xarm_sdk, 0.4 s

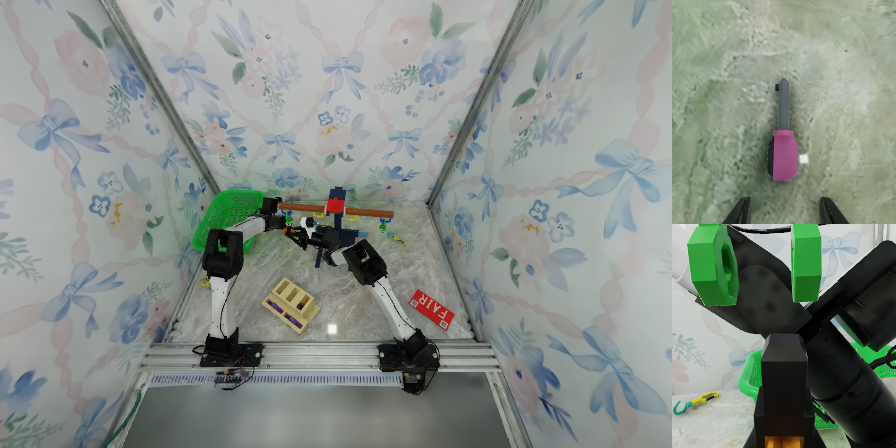R 430 145 156, 12 96 26, 99 -11 -5, 21. L 578 221 44, 63 -7 -77, -12 -99 0, 39. Camera -121 -56 898, 63 0 -78, 0 -100 0
right.set_servo_cartesian([429.9, 144.9, 155.9, -10.1, -74.6, -86.6])
right.set_gripper_position(190)
left.set_servo_cartesian([578.5, 220.7, 43.7, -179.7, -39.2, -7.0])
left.set_gripper_position(357)

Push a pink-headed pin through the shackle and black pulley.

right.set_gripper_position(91)
left.set_servo_cartesian([602.3, 221.7, 20.8, -179.8, -39.7, -6.7])
left.set_gripper_position(369)
